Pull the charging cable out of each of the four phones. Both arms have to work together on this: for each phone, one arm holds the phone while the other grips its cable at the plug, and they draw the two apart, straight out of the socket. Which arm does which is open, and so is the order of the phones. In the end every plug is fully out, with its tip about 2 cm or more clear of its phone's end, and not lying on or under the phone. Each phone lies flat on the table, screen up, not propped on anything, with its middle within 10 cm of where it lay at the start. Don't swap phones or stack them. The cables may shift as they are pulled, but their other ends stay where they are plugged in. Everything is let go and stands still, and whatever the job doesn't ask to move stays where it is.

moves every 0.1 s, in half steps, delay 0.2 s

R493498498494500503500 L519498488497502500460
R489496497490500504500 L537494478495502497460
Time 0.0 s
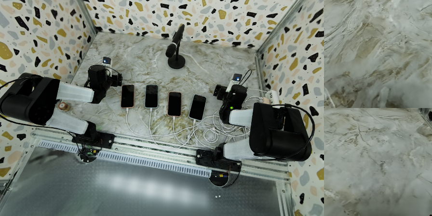C565 R586654358533540585594491468090 L425656383501547588598515491090

R483492493484502506500 L557490465493502495460
R479484497483502508500 L565484458492500494472
R478486496480504510500 L565486455490496495481
R485498492480504507500 L541490468492492497495
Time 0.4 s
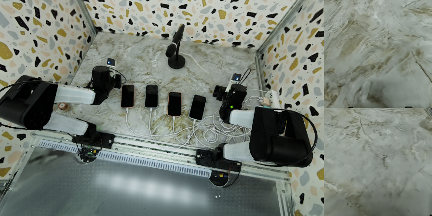C565 R583653358531546583595491469090 L434655378507550586598514484029

R485506486475506509500 L538488471492490497500
R484506485475506509500 L541488468490490495500
R480498486475504509500 L556484463492492494500
R487492488483504508500 L545482473495490494500
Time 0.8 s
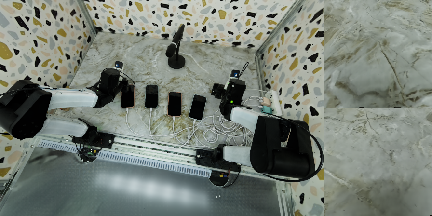C565 R580653357530554579595492470090 L443655372509554583597512481024

R485494486480506507500 L540486472493488495500
R484498485478506509500 L544488468492488494500
R478494487475504509500 L556488463490490495500
R485494489481504506500 L541492471492492497500
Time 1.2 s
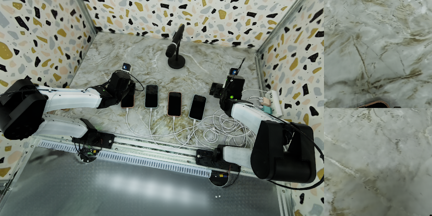C565 R577653356528563573595493470090 L454653366512558581597509479024

R485496486480506507500 L538498471490490498500
R484500482477506507500 L541500468490490498500
R480498483475504509500 L557498462490492498500
R485500486478504506500 L546496470493492498500
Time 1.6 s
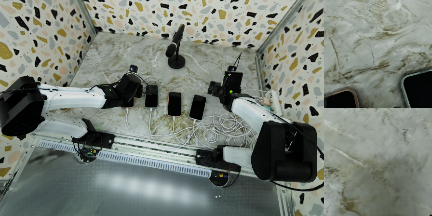C565 R574653355525571566595494471090 L464652360515561577597505477024

R483508483477504507500 L541496471493490498500
R480510480474504507500 L544498468493492498500
R474506483473504508500 L557496465493492498500
R480502486478504506500 L544496471494494500500
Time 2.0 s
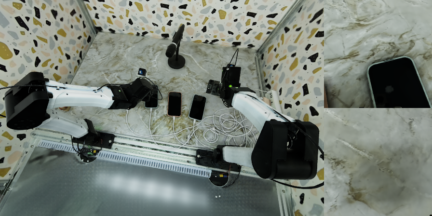C565 R572652354523577559595494470090 L474652354518565574597501475024

R481506485478504506500 L543498473494492500500
R480510480475504509500 L544500468494492500500
R476508482474502510500 L559500464493494498500
R478504485478502509500 L546500470494494500500
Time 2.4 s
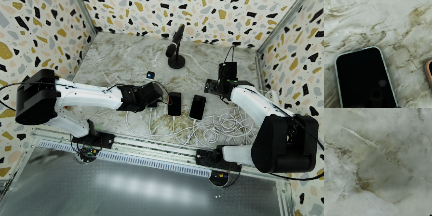C565 R568653353521584551595495470090 L485652348521568570596498473024

R477504483478502509500 L543500473494494500500
R476508482475502509500 L547502469494494500500
R473508481474502510500 L560504462492496500500
R477506480478500509500 L549504467494496500500
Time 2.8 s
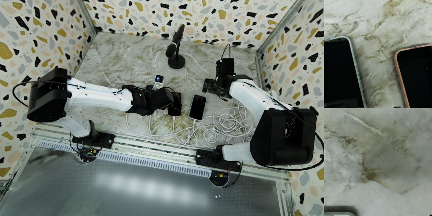C565 R566654352518589543595495470090 L495653342523571567596495472024

R476508479475502509500 L547506469493496501500
R474508477474502510500 L550508466492496500500
R471510480471502510500 L563510460489498499500
R477508480477502507500 L549510464492500500500
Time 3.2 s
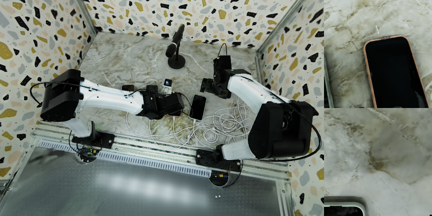C565 R562655351514593534595496470090 L505653336525573564596492472024

R477508477475502509500 L547514463490500501500
R476510476475500509500 L552514462490500501500
R472510477471500510500 L566516457489500499500
R474508477475500509500 L550514466490500501500
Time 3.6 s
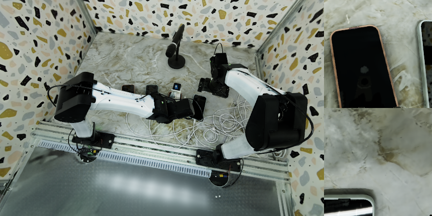C565 R559656350511596525595497470090 L515654330528575560595488470024

R476510476475502509500 L548516460491500502500
R476510473475502509500 L546518464490500504500
R476510476474502507500 L552518465491500502500
R477508477477500507500 L543520467491500502500
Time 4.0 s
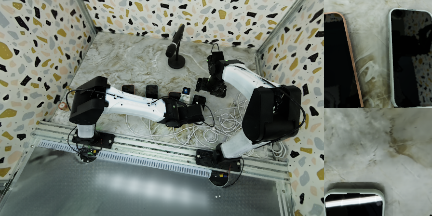C565 R556658349506599515595499470090 L527655323532577556594484469024

R483504478480500505500 L526518475494498505500
R486504478483500505500 L520514480494498505500
R487502479483500505500 L515514484496498504500
R488504481484500503500 L514514485496498504500
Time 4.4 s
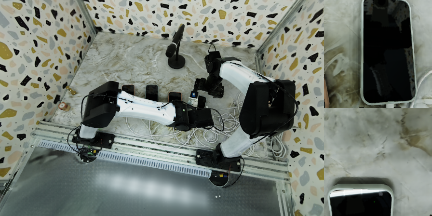C565 R553660348504600509595499470090 L534656319533578553593481469024

R488502481484500503500 L511516488497498505500
R488502481486500502500 L512514487497500505500
R490500482486500502500 L511514488
R490500482486502502500 L509514489
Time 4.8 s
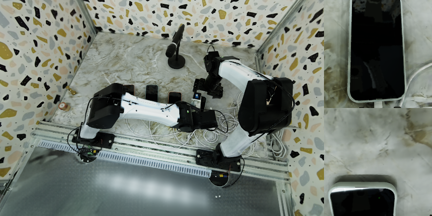C565 R552661348502600505595500470090 L537657317534579551593480469024

R491500481486502502500 L509514489497498505500
R491500481487500501500 L505514490
R494500481487500501500 L500512494
R494498484490500501500 L496512496
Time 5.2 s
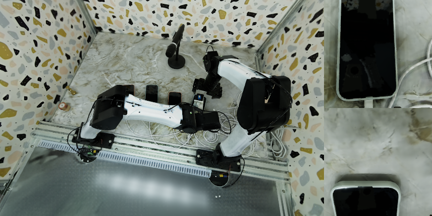C565 R551661348501600503595500469090 L540657316534580549593479469024

R497498484490500501500 L496512498
R497498484492500500500 L496512498
R496498487492500500500 L496512498
R498500489494500500500 L496510498
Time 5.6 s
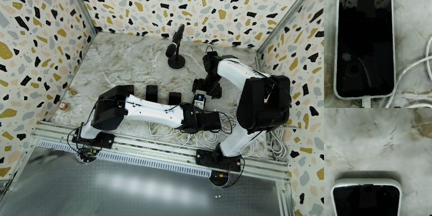C565 R551661347501600501595500469090 L540658315534580549593479469024

R499500493 L496506498
hold
hold
hold
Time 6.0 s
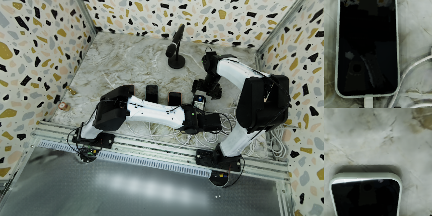C565 R551661345501600498595499469090 L540659315532581549594482470024

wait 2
R497504500 L499504501
R494510500 L494508500
R490516498 L490514498
R485522498 L488522495501500499500
R485530495 L485526495
